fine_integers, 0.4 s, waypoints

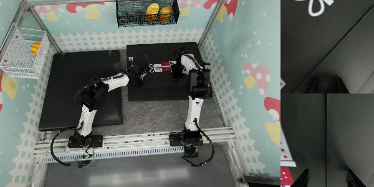R 445 -284 36, 5 1 -100, -100 -7 -5, 55. L 402 -40 33, 38 -36 -85, -70 -72 0, 27. Camera -166 -7 965, 46 -2 -89, -2 -100 1
44466,-28392,3623,-22687,21065,-437,5474,40185,-3984,3280,26337,-10728,7470,2726

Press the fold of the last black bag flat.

43231,-28528,10762,-22583,20963,-642,5558,39683,-4437,5299,26194,-10911,7356,2800
